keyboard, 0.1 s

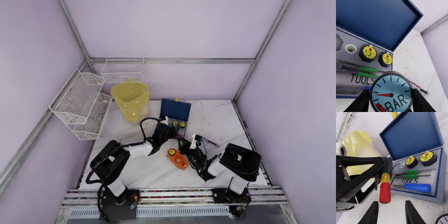R 98 786 420, -43 13 89, 71 66 25, 35. L 51 766 490, 52 45 72, 78 -61 -18, 51. Camera 901, 1 77 64, 100 -2 0

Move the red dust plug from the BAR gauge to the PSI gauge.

R> a1 f1 w3 x1 L> x41
